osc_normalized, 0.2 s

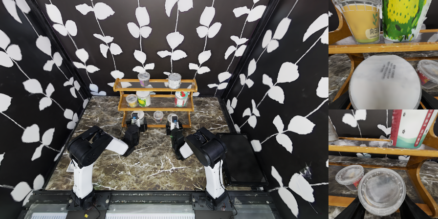R 431 -122 87, 99 8 -14, 8 -100 1, 59. L 446 108 93, 99 1 -16, 0 -100 -3, 82. Camera -54 -59 797, 64 -1 -77, 0 -100 1

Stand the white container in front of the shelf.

[-0.156, -0.074, -0.018, 0.006, 0.012, -0.079, 0.08, -0.151, 0.002, -0.012, 0.006, 0.027, 0.037, -0.44]
